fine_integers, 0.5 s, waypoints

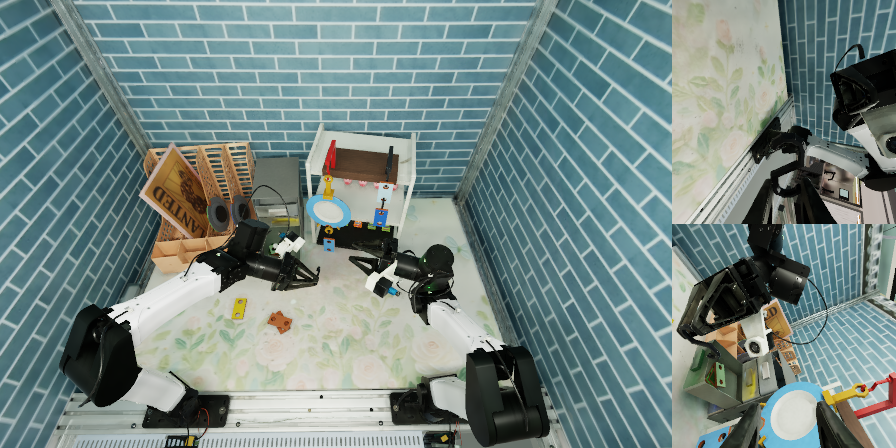R 281 -117 291, 28 96 9, 33 -18 93, 41. L 246 -10 222, -9 -92 -39, -9 -38 92, 21. Camera -128 -60 894, 64 -1 -77, -1 -100 1
28099,-11698,29144,-6695,-19696,-22645,4101,24560,-973,22220,19649,-1454,-289,2079

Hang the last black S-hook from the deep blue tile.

28613,-5897,29532,-37,-22392,-22212,3984,25468,770,29459,15668,82,-36,1612
